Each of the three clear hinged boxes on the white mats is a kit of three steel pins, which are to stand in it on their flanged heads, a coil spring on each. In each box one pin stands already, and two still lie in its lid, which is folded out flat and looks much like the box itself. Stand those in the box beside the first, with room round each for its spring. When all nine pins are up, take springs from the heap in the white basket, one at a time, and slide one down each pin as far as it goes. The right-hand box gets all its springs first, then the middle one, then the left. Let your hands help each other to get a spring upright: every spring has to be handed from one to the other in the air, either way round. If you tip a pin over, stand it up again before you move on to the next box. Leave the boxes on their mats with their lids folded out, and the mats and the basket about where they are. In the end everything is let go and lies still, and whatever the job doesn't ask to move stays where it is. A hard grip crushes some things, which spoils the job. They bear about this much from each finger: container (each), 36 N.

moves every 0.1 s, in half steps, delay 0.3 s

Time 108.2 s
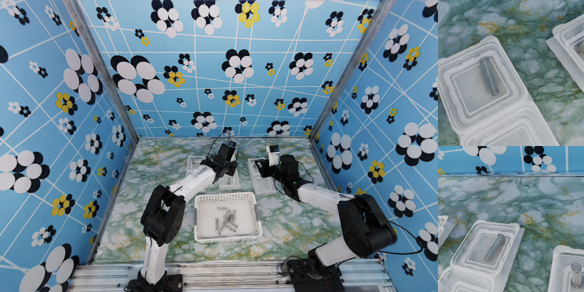C548 R552679384454542578588529537025 L516684384528573562591500459010

R501504497
hold
hold
hold
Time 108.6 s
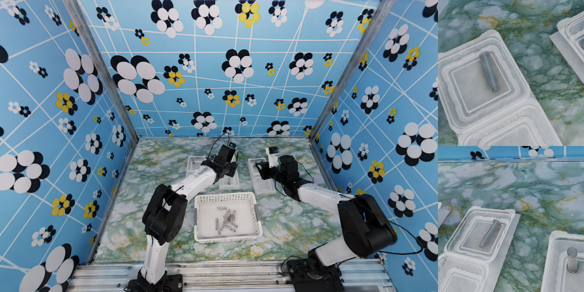C548 R553683383455547575589528536025 L516686384527574561591500459011

hold
L508510503502500499491
L516520506504500498491
L526542510506500498491
L530558513
L527556512503498497491
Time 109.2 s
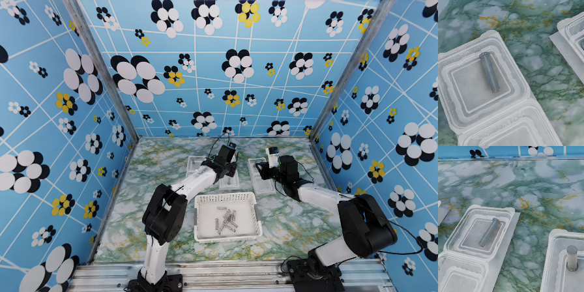C548 R553683382455548575589528536025 L516686384528573562591500459011

L518546512
L511532510503498497491
L507526512502498499491
L507526510
